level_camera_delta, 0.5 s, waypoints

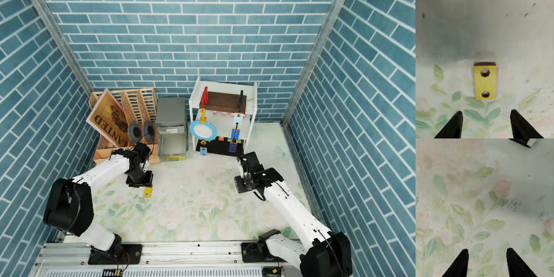R 156 758 373, -11 91 40, 97 0 26, 45. L -293 824 392, 1 100 1, 100 -1 -1, 55. Camera 894, 0 77 64, 100 -1 0

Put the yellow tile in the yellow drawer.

R500500500500500500499 L502539503501500500499
